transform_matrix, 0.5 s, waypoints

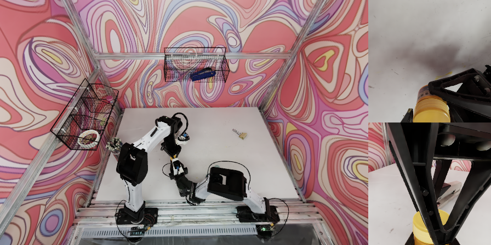R 259 122 83, 94 33 -3, 33 -94 4, 32. L 269 127 113, -23 -9 -97, -73 -65 23, 34. Camera -124 67 892, 64 -1 -77, -1 -100 0
right matrix: 0.013 0.329 0.944 0.259 0.044 -0.944 0.328 0.122 0.999 0.038 -0.026 0.083; gripper: 0.032
left matrix: 0.648 -0.726 -0.232 0.269 -0.757 -0.648 -0.087 0.127 -0.087 0.232 -0.969 0.113; gripper: 0.034

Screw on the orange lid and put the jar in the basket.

right matrix: 0.009 0.341 0.940 0.259 0.027 -0.940 0.340 0.125 1.000 0.022 -0.018 0.086; gripper: 0.060
left gripper: 0.022
